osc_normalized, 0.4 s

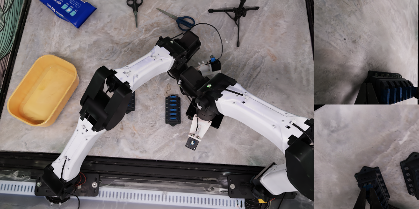R 200 -123 54, -3 -1 -100, 43 90 -2, 5. L 297 -126 19, -40 -57 -72, -83 -12 55, 0. Camera -2 -5 845, 31 3 -95, 1 -100 -3

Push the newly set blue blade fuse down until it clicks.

[0.065, 0.058, 0.068, 0.061, -0.062, -0.002, 0.91, 0.000, 0.000, 0.000, 0.008, 0.000, -0.008, 1.00]
